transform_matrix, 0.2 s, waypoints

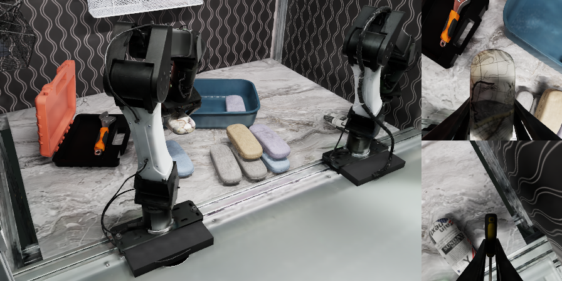R 123 -491 77, 38 -20 -90, -48 -88 -1, 15. L 233 155 141, 36 4 -93, 9 -100 -1, 62. Camera -608 517 667, 73 -41 -55, -48 -87 1
right matrix: 0.789 -0.482 0.382 0.123 -0.437 -0.876 -0.204 -0.491 0.433 -0.006 -0.901 0.077; gripper: 0.015
left matrix: 0.927 0.091 0.363 0.233 0.082 -0.996 0.040 0.155 0.365 -0.007 -0.931 0.141; gripper: 0.062

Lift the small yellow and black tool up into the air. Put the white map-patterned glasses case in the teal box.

right matrix: 0.788 -0.476 0.389 0.126 -0.443 -0.879 -0.177 -0.480 0.427 -0.033 -0.904 0.079; gripper: 0.000
left matrix: 0.927 0.057 0.370 0.246 0.050 -0.998 0.028 0.150 0.371 -0.007 -0.929 0.141; gripper: 0.021
